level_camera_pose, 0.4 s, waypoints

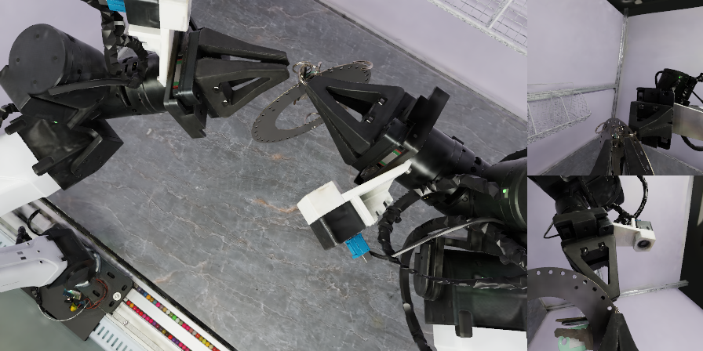R 52 318 169, -82 -11 56, 17 -98 5, 2. L 8 322 195, 96 -27 0, -4 -13 -99, 10. Camera 769, 0 96 27, 100 0 0
R513580292418489556517402505002 L502580299596473500496487401010

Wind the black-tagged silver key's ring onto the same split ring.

R513580292418489556517402505000 L501581298600510499501485401009
